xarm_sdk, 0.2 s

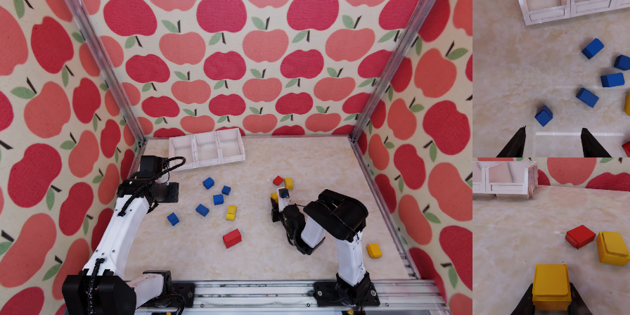R 348 -112 28, 92 23 -33, 25 -97 0, 31. L 294 301 185, 49 -1 -87, -1 -100 0, 56. Camera -126 43 883, 64 2 -77, 0 -100 -2
right.set_servo_cartesian([348.4, -112.2, 27.5, -179.2, -70.9, 13.5])
right.set_gripper_position(280)
left.set_servo_cartesian([294.2, 300.7, 185.5, 179.9, -29.1, -0.5])
left.set_gripper_position(503)

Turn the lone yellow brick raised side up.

right.set_servo_cartesian([348.5, -112.6, 27.5, -179.2, -70.9, 13.4])
right.set_gripper_position(205)
left.set_servo_cartesian([294.2, 300.7, 185.5, 179.9, -29.2, -0.5])
left.set_gripper_position(506)
